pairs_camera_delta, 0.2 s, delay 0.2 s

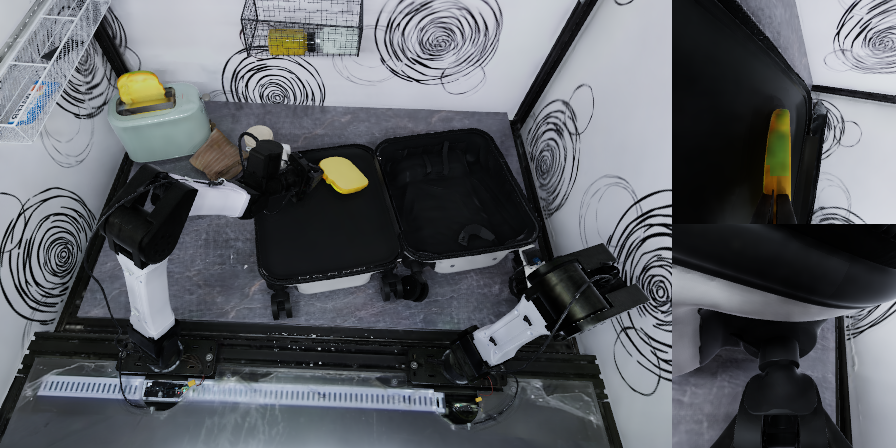R 450 104 944, -1 -53 85, 92 -34 -20, 42. L -37 -130 975, 71 -28 64, 32 -68 -66, 3. Camera 894, 2 -51 -86

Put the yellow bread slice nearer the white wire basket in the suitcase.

R: position x=-7 y=+1 z=+1 rotation rx=+0.1 ry=-1.4 rz=-0.1 grip=-6 | L: position x=+0 y=+1 z=-1 rotation rx=-0.6 ry=+0.1 rz=+0.4 grip=+19
